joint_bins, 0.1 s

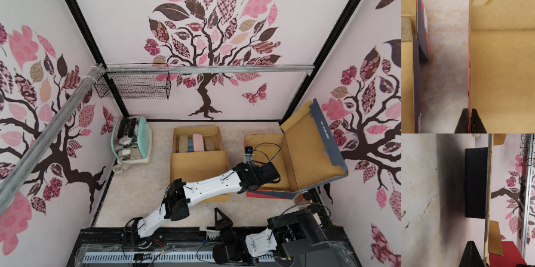R joints 102 96 18 32 76 -43, 106 -38 70, 91 38 -17, 17 4 98, 0. L joints -71 132 133 -61 -38 -60, 274 -175 189, 71 -16 -69, -8 -99 14, 2. Camera -102 31 887, 64 2 -77, 4 -100 0

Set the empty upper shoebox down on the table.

128 128 128 128 128 128 0 129 132 128 129 129 128 0
